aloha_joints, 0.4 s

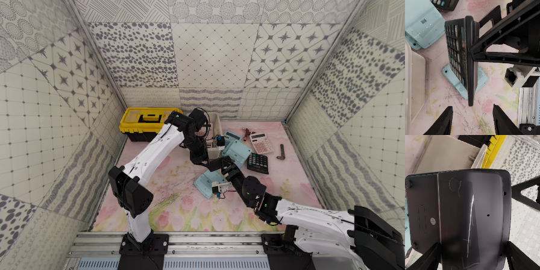R joints 56 71 28 34 32 -111, 278 -50 200, 90 40 -16, -5 46 88, 78. L joints -33 108 115 -87 24 49, 281 42 231, -11 -45 -89, -99 -7 15, 49. Camera -44 60 799, 63 0 -77, 0 -100 0
[-0.579, 1.888, 2.002, -1.510, 0.426, 0.848, 0.53, 0.986, 1.245, 0.481, 0.592, 0.554, -1.946, 0.85]

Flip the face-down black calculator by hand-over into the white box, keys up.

[-0.600, 1.907, 1.955, -1.421, 0.450, 0.820, 0.55, 0.986, 1.245, 0.482, 0.592, 0.554, -1.946, 0.62]
